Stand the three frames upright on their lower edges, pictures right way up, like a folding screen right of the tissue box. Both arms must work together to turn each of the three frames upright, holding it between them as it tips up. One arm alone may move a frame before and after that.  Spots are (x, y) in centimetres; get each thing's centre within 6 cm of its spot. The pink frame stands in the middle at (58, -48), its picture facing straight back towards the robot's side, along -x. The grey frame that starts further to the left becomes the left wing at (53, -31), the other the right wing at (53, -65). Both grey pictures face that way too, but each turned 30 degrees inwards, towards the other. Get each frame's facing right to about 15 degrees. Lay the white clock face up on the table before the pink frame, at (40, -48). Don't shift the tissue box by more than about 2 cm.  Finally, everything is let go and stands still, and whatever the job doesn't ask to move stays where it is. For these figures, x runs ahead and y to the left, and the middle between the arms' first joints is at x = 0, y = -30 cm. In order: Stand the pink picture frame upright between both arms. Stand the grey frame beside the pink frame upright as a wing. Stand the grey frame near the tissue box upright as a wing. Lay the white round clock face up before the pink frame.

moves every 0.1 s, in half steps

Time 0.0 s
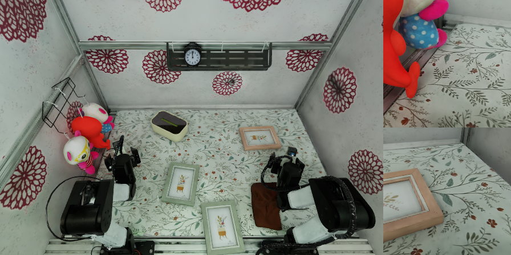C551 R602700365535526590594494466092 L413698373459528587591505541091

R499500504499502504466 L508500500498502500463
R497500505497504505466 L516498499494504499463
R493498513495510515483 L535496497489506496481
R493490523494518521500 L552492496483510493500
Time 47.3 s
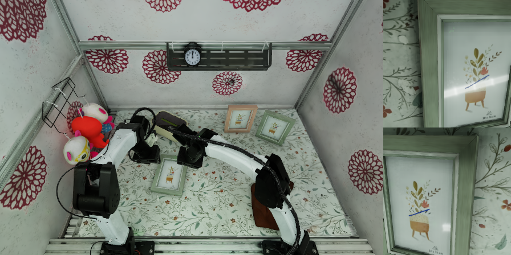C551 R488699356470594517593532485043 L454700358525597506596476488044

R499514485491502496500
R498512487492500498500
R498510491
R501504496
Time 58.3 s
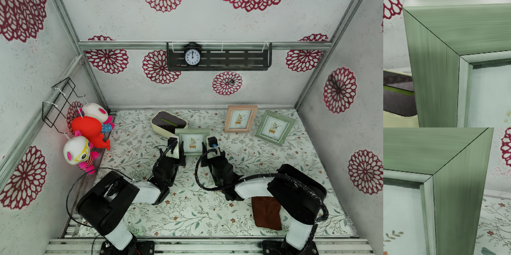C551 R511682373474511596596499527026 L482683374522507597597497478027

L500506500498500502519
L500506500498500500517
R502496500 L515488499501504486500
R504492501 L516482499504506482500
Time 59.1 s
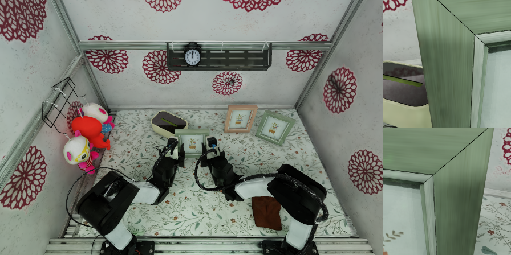C551 R511683373473511596596498527026 L479685374520511597598500480044

R502494500 L508480489503504495500
R506498511502496502490 L503478476500504498500
R510502522502492502490 L499476465498502500500
R519508547500484502490 L488482449491502502500
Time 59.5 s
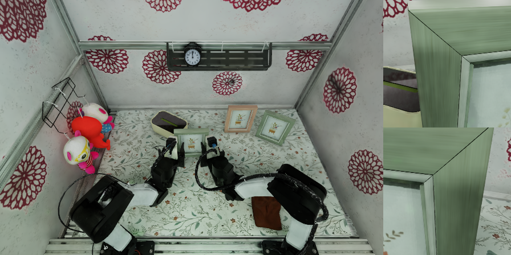C551 R510681374469509595595500531026 L480681371522508597598496478044

R529516569500478500490 L479496441483500505500
R540528596500468498490 L448514434474498509500
R533536609499458496490 L426530434465496513500
R526542613499448494490 L403552435456496516500
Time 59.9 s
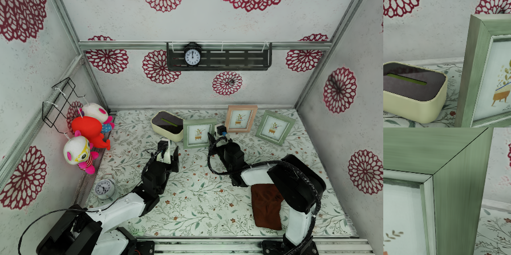C551 R519683390460508591592503540026 L472674362521513597598494480044

R521540610501440494490 L391568441450498516500
R513540598501440494490 L388584439443500519500
R509546586500440492490 L391594431437504518500
R502552560498448491490 L391596425433508517500
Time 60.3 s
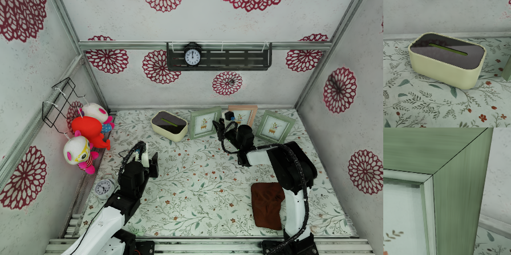C551 R525684410441504580580502559026 L451678355512532594599494489044

R498560540494456491490 L390588421432510515500
R497574516489470492490 L396570418436514512500
R497582504489480492490 L408552418441520509500
R498580498489488492490 L417550418444524505500
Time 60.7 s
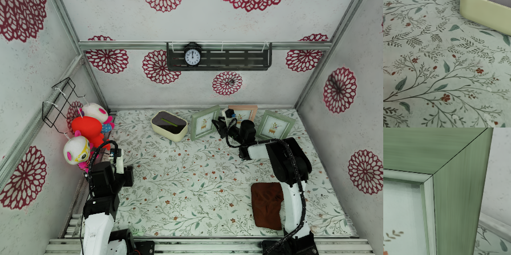C551 R524689413430505571571501570026 L425686345502557582600497500044

R504570501491494494490 L422548419444526503500
R509550504495498495490 L417546418445526501500
R511536506 L410540419447526501500
R511530506 L417532426455526501500
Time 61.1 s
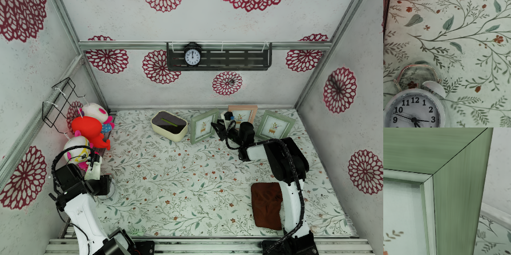C551 R524692413428506569570502572026 L404693334500579561600498503044

R511532506 L428524434461526502500
R513534507495500495490 L457518449471526500500
R513534507495500495490 L471508462479522502500
R511532504495500495490 L493504474487518502500
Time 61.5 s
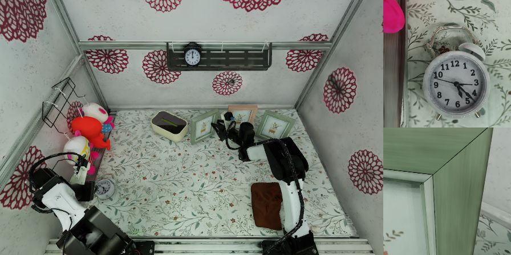C551 R524694413428507569569501572026 L393697328503587549600499497044

R509524504 L506502481492514498500
R504514501 L511500486495510497500
R500506500 L510498490496506497500
R500504500 L510498492496506497500
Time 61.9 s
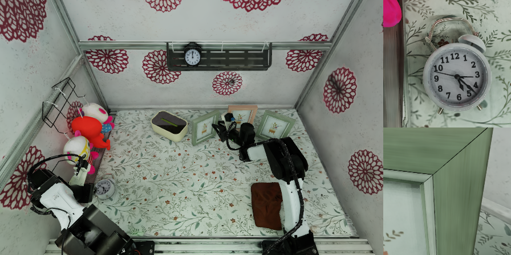C551 R525696414428509569569501572026 L393697326503588547600499494044

R500504500 L510498492496504497500
L507498493
L505498495
L503498496
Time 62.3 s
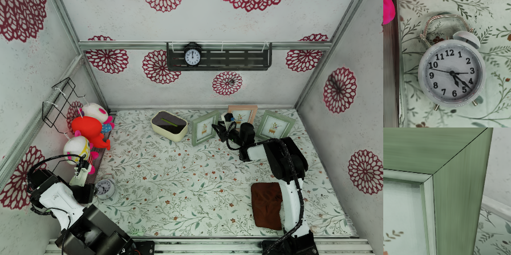C551 R525696414428509569569501572026 L394697326505589546600498492044

hold
hold
hold
hold
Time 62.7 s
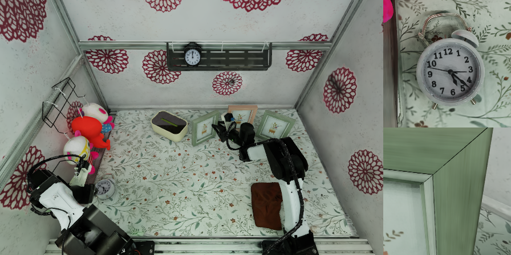C551 R525696414428509569569501572026 L394697325506589546600498492044

R500498500500500500519 L500500502500500500540
R500498500500500500519 L500500502500500500540
R500498500500500500517 L500500502500500500528
R500504498 L500500502500500500509
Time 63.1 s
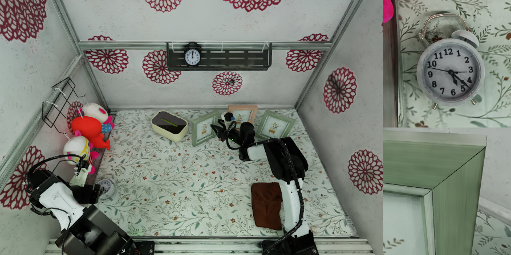C551 R525695414428508569569501572043 L394697325505589546600498492089

R501508496 L500500502500500500505
R501508496
R501506496
R501506496
R501508496 L502514502504500501500
R500506498 L502526502506500499500
R501506496 L507556506511500498500
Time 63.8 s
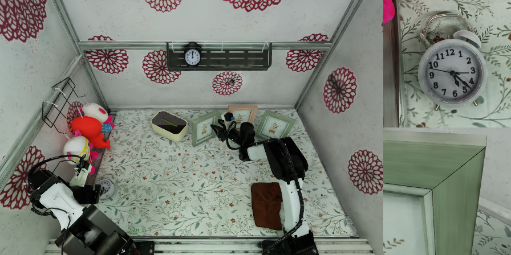C551 R525695414428508569569501572043 L394699325505589546600498492090

R500506498 L513580509515500497500
R508504491 L514588523519500498500
R513500486496500497500 L508580540522500500500
R526492475495500495500 L501558557520500502500
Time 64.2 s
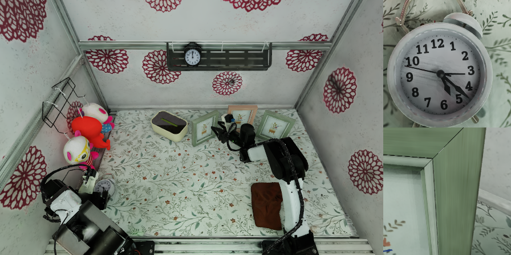C551 R526699412428512569569503572043 L397713326507587549600496493090

R533470468495500495500 L499542565518500504500
R544448456498500491500 L498526563516500503500
R551442447496500489500 L500524551512498502500
R544454452496498489500 L503520535508498500500
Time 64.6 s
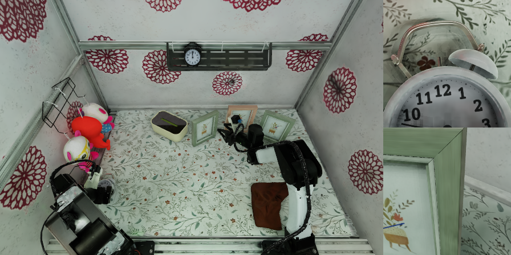C551 R534693405430517569571503571043 L396717335506585553600498491090

R535470460494498491500 L505520526506498499500
R517490475495496493500 L505516513
R506504483495496495500 L507514506
R500504492497496495500 L508512500
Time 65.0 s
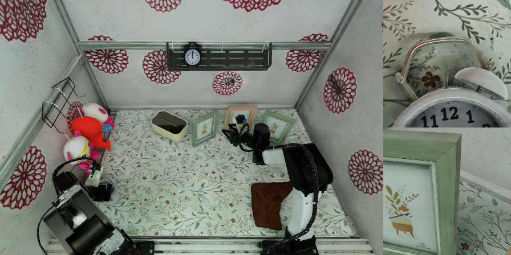C551 R537691402430520568570503571043 L395718337505584555600499492090

R499498494 L511512498
R499494496 L511510498
R498492498 L506504499
R498488498
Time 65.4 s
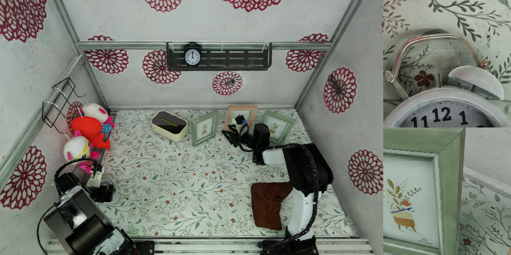C551 R537692401430522568570503572043 L397720337506584555600498492090

R500488498
R500490500
R500496500
hold
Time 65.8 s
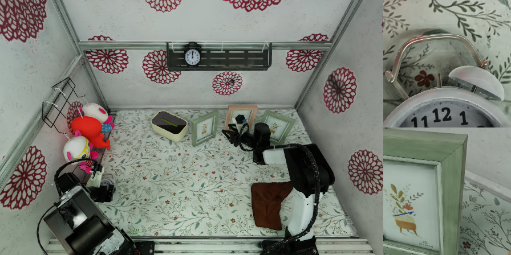C551 R537691401429521568569502572043 L397720337506584555600498492090

hold
R512500490496506499500 L502500500500500498460
R525498478494510499500 L502500500500500498460
R553494451485520495500 L500500500500500500460
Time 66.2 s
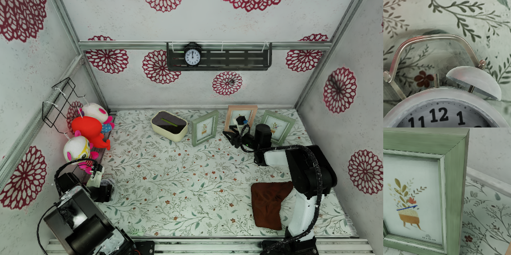C551 R539691398430523568570503571043 L397720337506583555600498492077

R575488433481530492500 L500500500500500500460
R599486414474540489500 L500500500500500500460
R613490405468548487500
R623502398460552486500 L504494499
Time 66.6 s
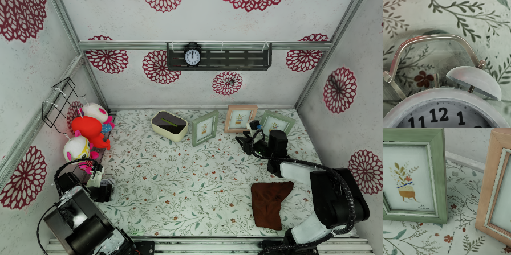C551 R553683383444532577581505558043 L397720337506583555600498492077

R628516393454554485500 L507488497
R628530389448554485500 L515474495
R628540383444554485500 L522460492
R625546376442554486500 L538442493
